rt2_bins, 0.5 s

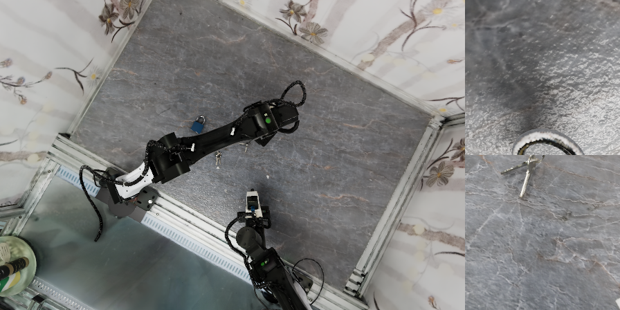R 197 -73 58, 75 43 -50, 54 -84 9, 0. L 386 13 47, 5 -2 -100, -23 -97 1, 31. Camera 234 31 920, 5 2 -100, 48 -87 1

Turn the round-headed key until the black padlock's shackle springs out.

0 162 162 121 138 110 108 255 136 135 137 126 132 168 204
